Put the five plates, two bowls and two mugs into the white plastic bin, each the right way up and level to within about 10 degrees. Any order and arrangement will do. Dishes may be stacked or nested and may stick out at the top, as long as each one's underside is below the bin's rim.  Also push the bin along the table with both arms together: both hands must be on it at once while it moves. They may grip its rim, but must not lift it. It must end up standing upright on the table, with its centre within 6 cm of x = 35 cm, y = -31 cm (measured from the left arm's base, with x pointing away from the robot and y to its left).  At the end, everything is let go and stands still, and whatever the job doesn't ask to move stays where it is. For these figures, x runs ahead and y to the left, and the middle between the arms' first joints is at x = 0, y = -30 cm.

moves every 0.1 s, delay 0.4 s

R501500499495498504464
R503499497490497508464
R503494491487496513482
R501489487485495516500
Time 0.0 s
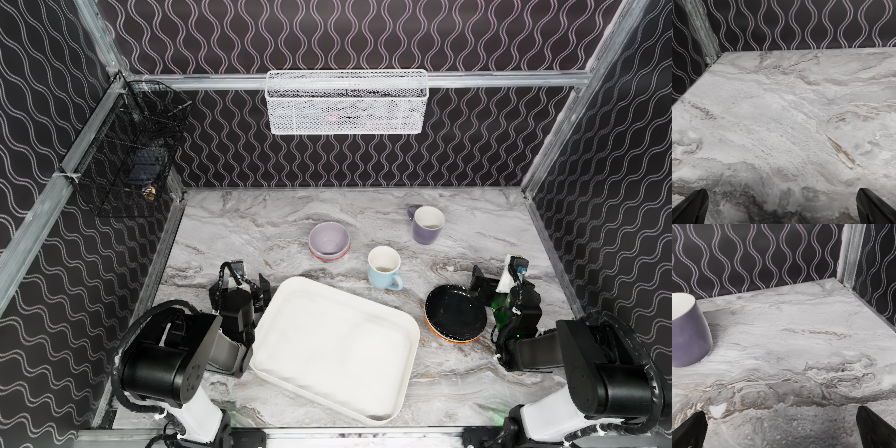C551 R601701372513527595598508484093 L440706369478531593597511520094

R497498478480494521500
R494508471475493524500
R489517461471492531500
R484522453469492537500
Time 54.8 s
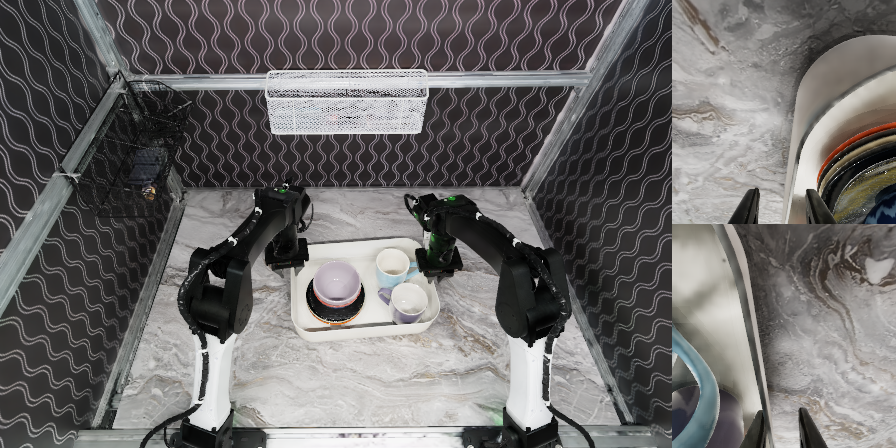C551 R564709369506599492600494503020 L471705371498599490599504517031

R497462490502498505500 L497468488502506499500
R503448488507498504500 L493448487508505500500
R511444481511499504500 L486438483513504500500
R517447478513499504500 L480436478516504500500
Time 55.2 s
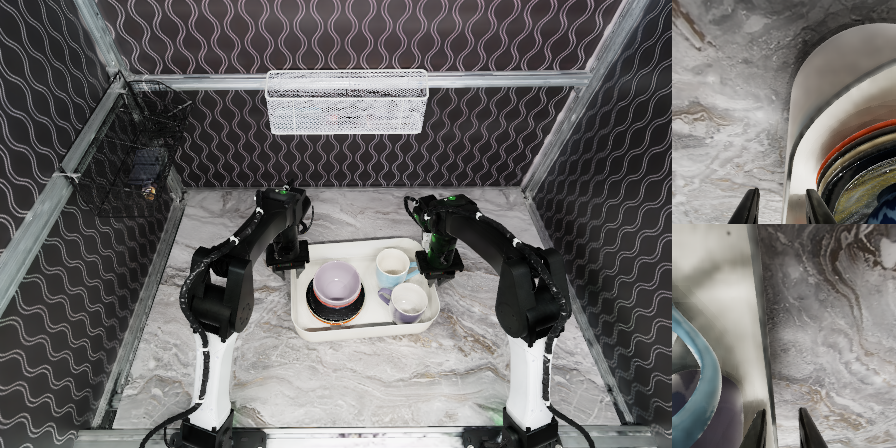C551 R563707365504599486600497507020 L472707369500599486599502513031

R517464479510499503500 L479453478513504502500
R515480484506499501500 L481471484509504503500
R507496493 L487487494505503503500
R502504497 L492496498503503502500
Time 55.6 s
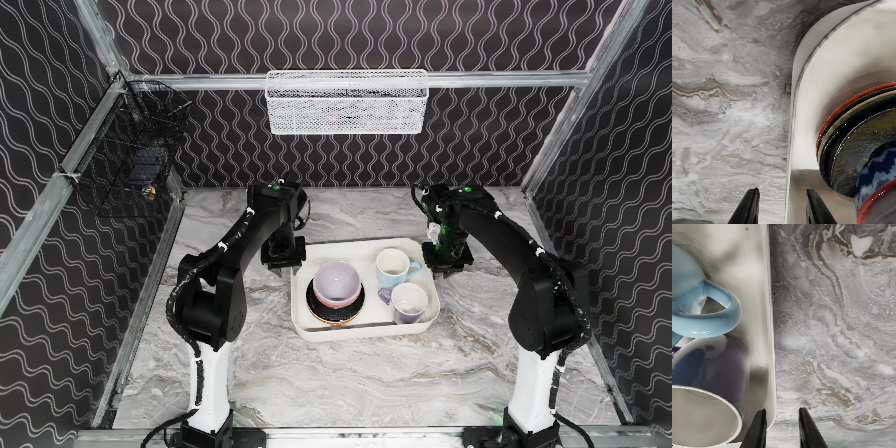C551 R565690362500600499600500508020 L470692365501600495599499512031

R500506499 L494497500503503502500
R500505500 L495496501503503501500
R499505500 L496494503504503501500
R499503500 L496493503504503501500
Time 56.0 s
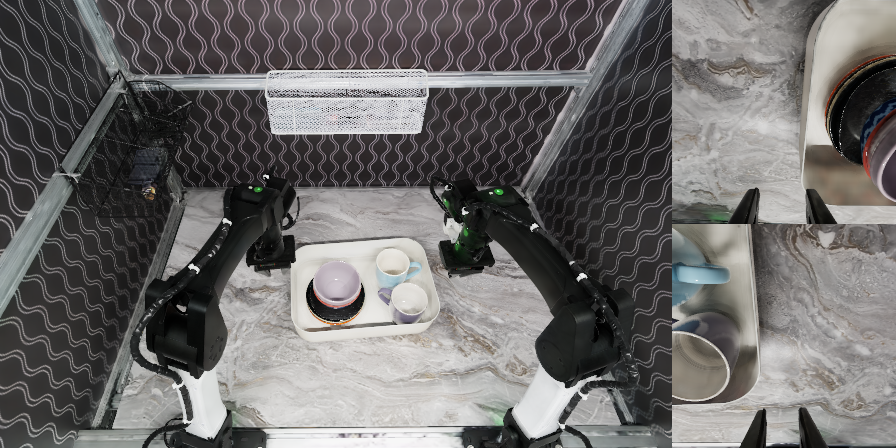C551 R569684358500600504600500508020 L466686360500600500599500512031

R498502501 L496494503504503501500
R498501502 L497495502503502500500
R498500502 L499498501
hold
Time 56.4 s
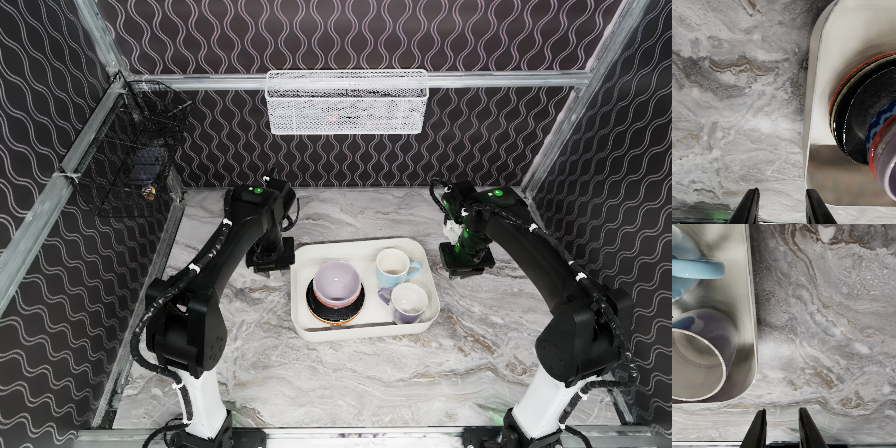C551 R570685357501600503600499509020 L466686360499600500599501511031

hold
hold
hold
hold
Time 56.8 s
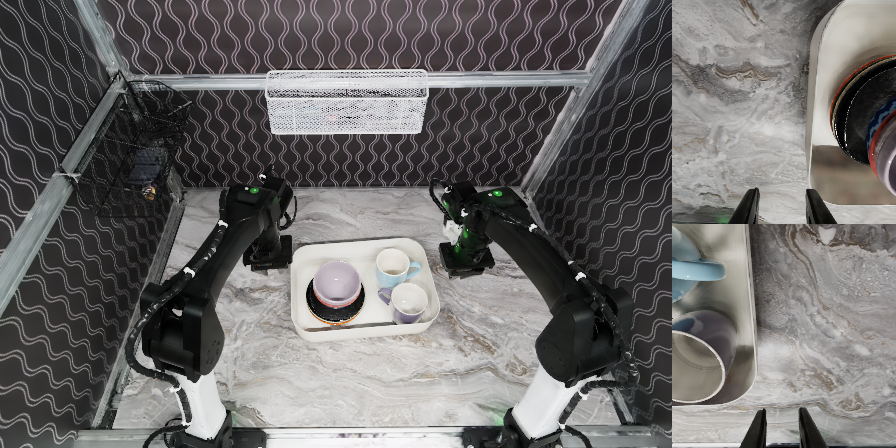C551 R570685358500600503600499509020 L465685360499600503600501509031

hold
hold
hold
hold
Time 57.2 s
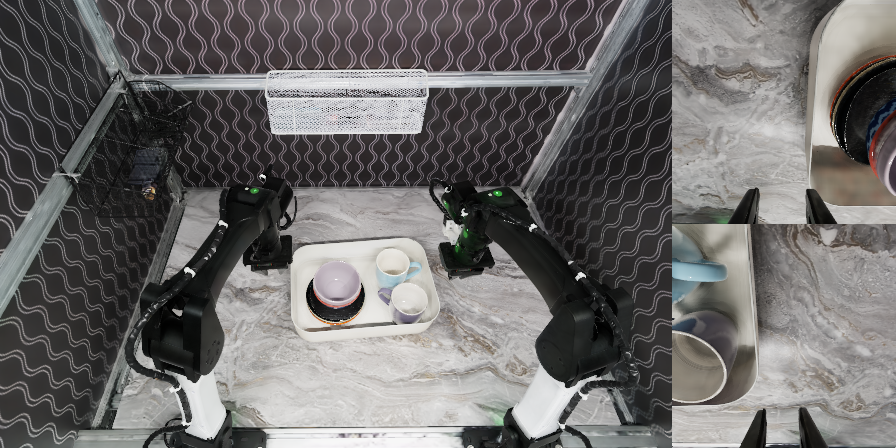C551 R569685358500600503600500509020 L465685360499600503600501509031

hold
hold
hold
hold
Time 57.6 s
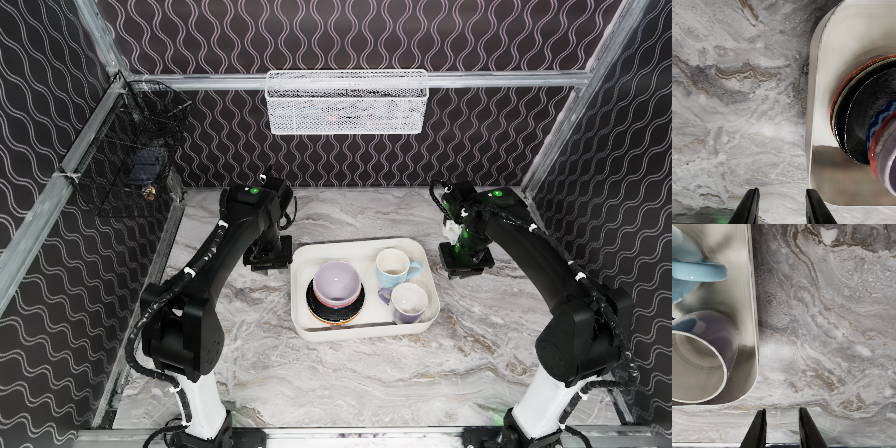C551 R569685358500600503600500509020 L465685360499600503600501509031

hold
hold
hold
hold
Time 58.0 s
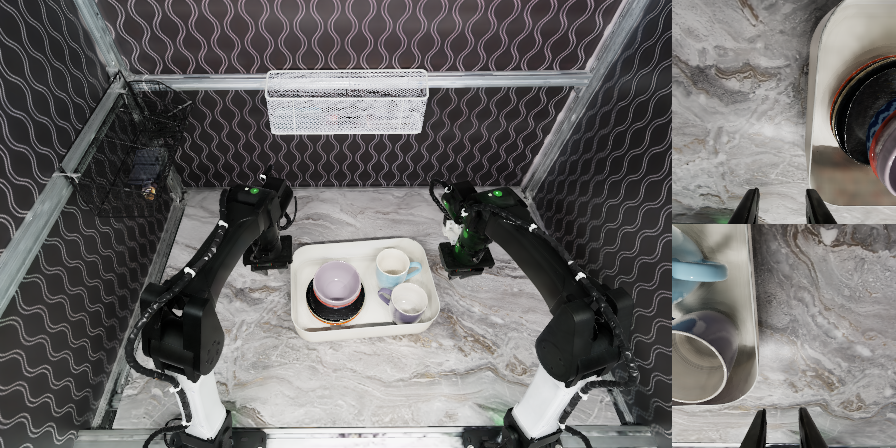C551 R569685358500600503600500509020 L465685360499600503600501509031

done
